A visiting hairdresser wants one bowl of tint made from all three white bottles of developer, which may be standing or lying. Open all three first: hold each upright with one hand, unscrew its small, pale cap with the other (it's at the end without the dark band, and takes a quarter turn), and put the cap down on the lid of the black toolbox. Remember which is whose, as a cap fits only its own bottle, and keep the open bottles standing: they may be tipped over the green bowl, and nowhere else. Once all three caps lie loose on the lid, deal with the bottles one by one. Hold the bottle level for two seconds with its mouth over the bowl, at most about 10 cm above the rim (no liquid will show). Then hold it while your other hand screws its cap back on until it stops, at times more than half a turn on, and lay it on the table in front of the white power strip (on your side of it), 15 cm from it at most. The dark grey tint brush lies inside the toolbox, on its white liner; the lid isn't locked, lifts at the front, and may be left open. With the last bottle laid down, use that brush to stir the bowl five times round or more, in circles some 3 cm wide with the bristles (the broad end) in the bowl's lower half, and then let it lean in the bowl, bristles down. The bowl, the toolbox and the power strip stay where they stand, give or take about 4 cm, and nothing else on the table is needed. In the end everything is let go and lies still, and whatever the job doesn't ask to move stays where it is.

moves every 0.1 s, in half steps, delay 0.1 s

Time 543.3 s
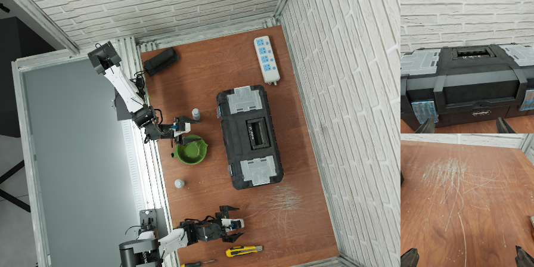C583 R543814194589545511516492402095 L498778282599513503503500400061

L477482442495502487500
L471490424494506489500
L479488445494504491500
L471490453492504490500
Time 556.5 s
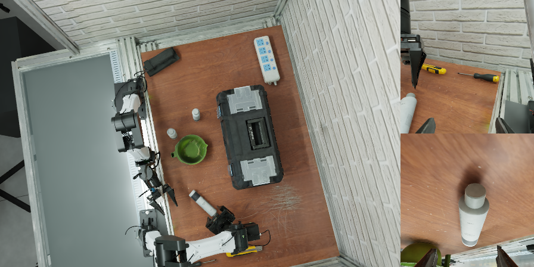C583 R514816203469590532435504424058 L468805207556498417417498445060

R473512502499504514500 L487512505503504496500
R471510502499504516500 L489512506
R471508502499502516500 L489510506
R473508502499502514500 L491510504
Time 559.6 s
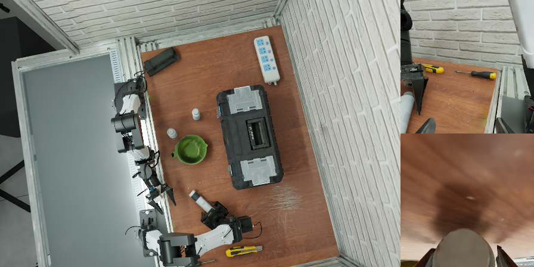C583 R508830206463587532434500425058 L466807207554498416416500446060

R506506501
R504506501
R504504501
hold
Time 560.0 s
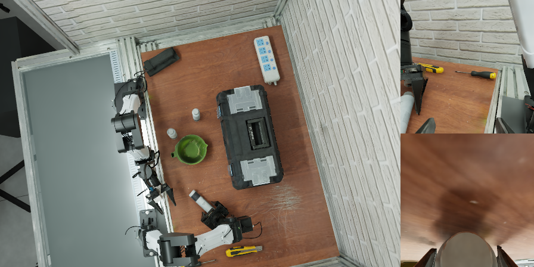C583 R508831206464587532434500425058 L466807207554498416416500446060

hold
hold
hold
hold
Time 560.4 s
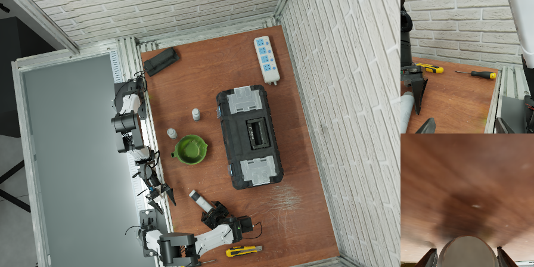C583 R509831206464588532433500425058 L466807207554498416416500446060

hold
R500500500500500500460
R500500500500500500460
R500500500500500500460
R500500500500500500467
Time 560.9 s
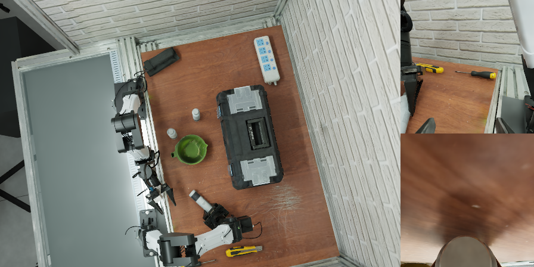C583 R509831206464588532433500425035 L466807207554498416416500446060

R500500500500500500467
R500500500500500500467
R494482499498500502490
R490464498497500505490
R495440493493498496490
R503418486488494487490
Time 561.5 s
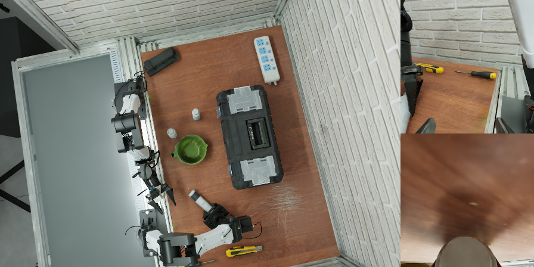C583 R508830206462587532433498426035 L466807207554498416416500446060

R516412481484492470490
R523414478480490459490
R519428475476490456490
R518440471473490455490
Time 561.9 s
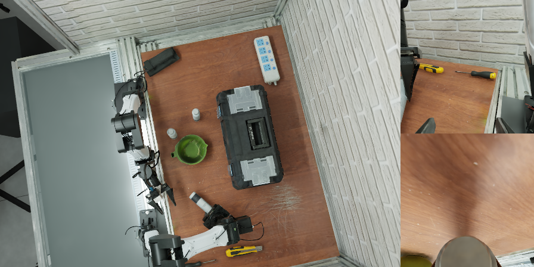C583 R510819204477594524437504422035 L466807207554498416416500446060

R517450469471492453490
R519454467471492451490
R525454466470492449490
R531452468471492445490
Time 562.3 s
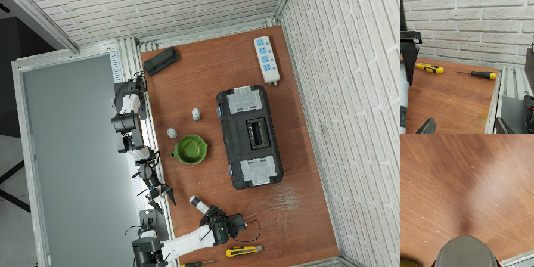C583 R510813201495599512443507418035 L466807207554498416416500446060

R535452469471492445490
R538450467471492443490
R541448468472492441490
R543446468472492441490
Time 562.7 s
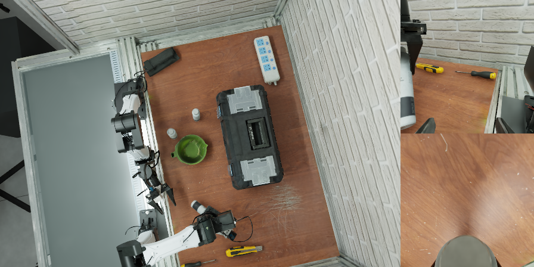C583 R511808198516599500449508414035 L466807207554498416416500446060

R545444469470492439490
R547442469470492437490
R547440469470492437490
R549436469471492435490
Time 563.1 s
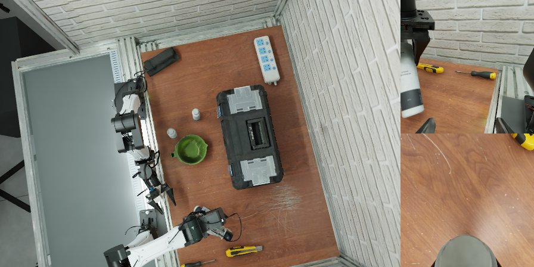C583 R512805195536593490456507410035 L466807207554498416416500446060

R551430470469492434490
R551426472469494432490
R552422474470494430490
R552418474472494429490
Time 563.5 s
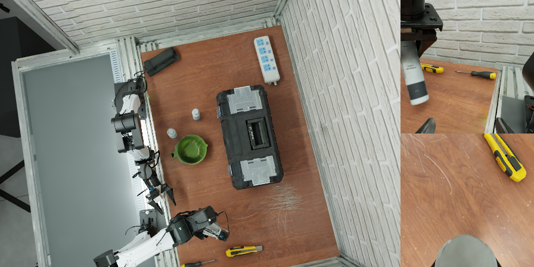C583 R514802192557580482465504407035 L466807207554498416416500446060

R550414476472496429490
R550410478472498427490
R543434482480500439490
R534456485488502449490
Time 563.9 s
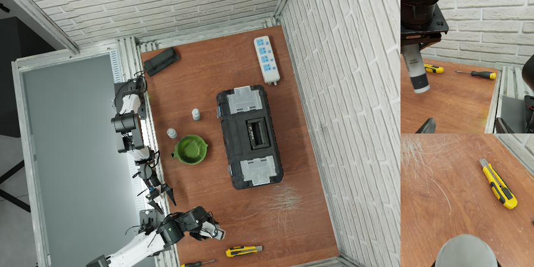C583 R516799190574563477472499404035 L466807207554498416416500446060

R527466487494506460490
R526466491497506465490
R527460496501506467490
R527460496502508470490
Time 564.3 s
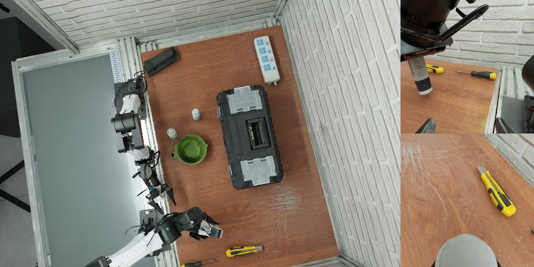C583 R516804188577559476473496404035 L466807207554498416416500446060

R524462495502508472490
R524464495501508474490
R522468494501508476490
R522470494503508476490
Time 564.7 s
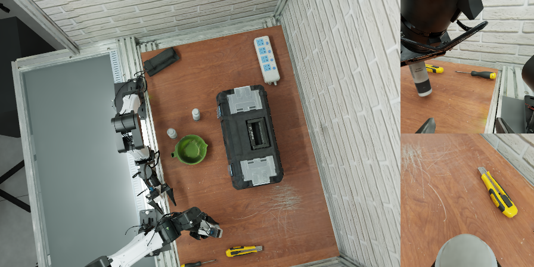C583 R517805188578557476473496404035 L466807207554498416416500446060

R521464496503506476490
R521460496503506476490
R523454497503506476490
R523454497503508476490
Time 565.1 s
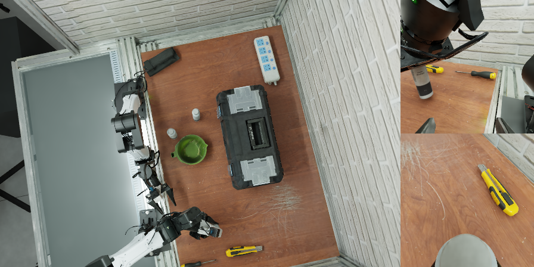C583 R517807188578557476473496404035 L466807207554498416416500446060

R523454497503508478490
R521454496503508478490
R519458496502506480490
R516464499504504482490
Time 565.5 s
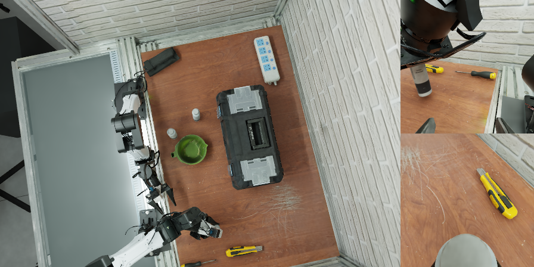C583 R518805188580554474471497404035 L466807207554498416416500446060

R514470501503502486490
R510480502504502491490
R506488501
R502494500
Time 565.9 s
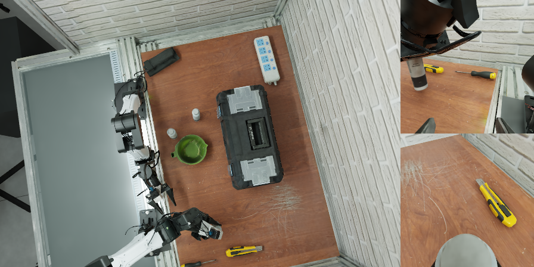C583 R519802187583549474470500405035 L466807207554498416416500446060

R502496502
R502496502
hold
hold
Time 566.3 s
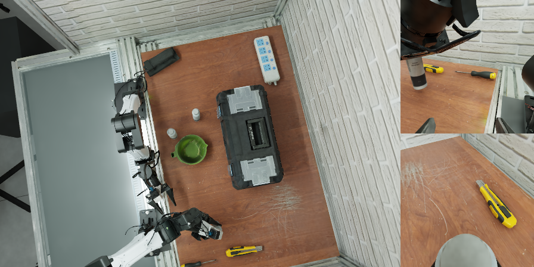C583 R519801188583549474470500405035 L466807207554498416416500446060

hold
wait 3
R500514500
R502522502501498504490
R502526502
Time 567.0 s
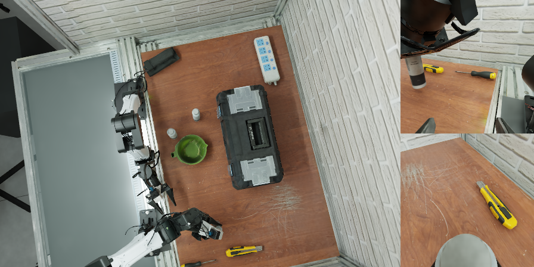C583 R520801188583549474470500405035 L466807207554498416416500446060

R500530502
R498532502503498505490
R496538499503498507490
R495542497500500508490
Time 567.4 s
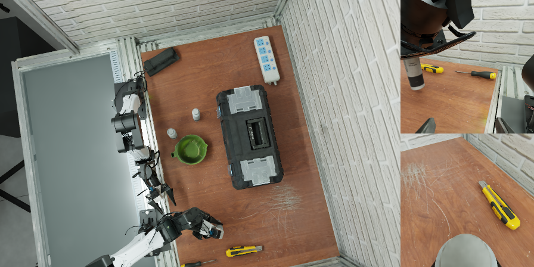C583 R521802189583549475470501404035 L466807207554498416416500446060

R493544496500500508490
R493538496500500508490
R493530496501500506490
R493526496
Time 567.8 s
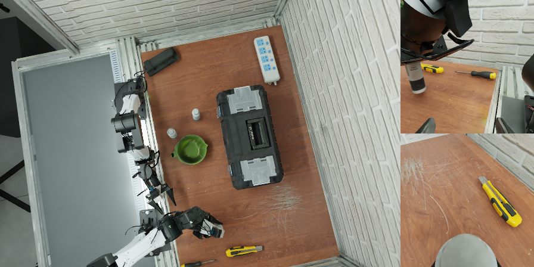C583 R520805188582551474470500405035 L466807207554498416416500446060

R493524496
R493524496
R493524496
R493522496
R496514499
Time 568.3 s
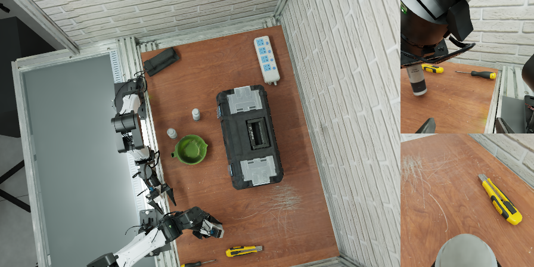C583 R520807188581552474470500405035 L466807207554498416416500446060

R498506500
hold
hold
hold
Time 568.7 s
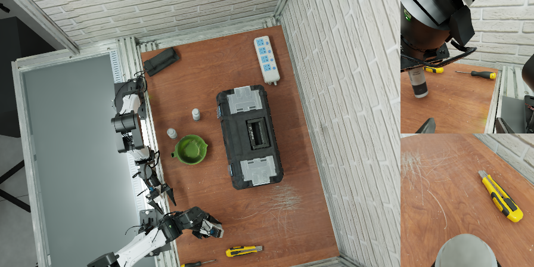C583 R520808188581553475470500405035 L466807207554498416416500446060

hold
R500500500500500500537
R500500500500500500537
R500500500500500500531
R496504497
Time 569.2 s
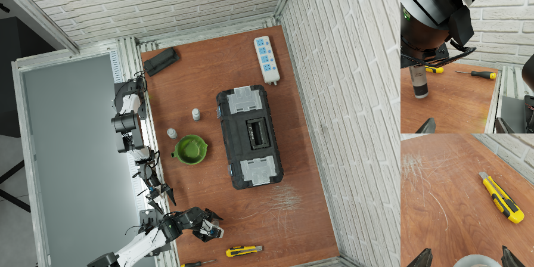C583 R520807188582552475470501405070 L466807207554498416416500446060

R496504497
R496504497
R496504499
R496504499
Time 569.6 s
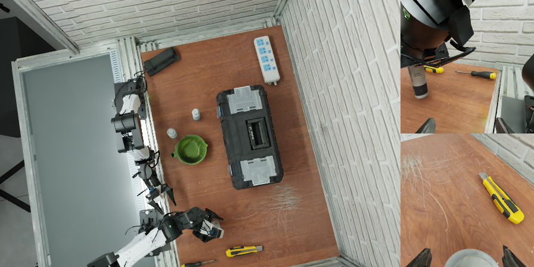C583 R520807188582552475470501405070 L466807207554498416416500446060

R496504497
R498504500
hold
R482498498497502504500 L505500497
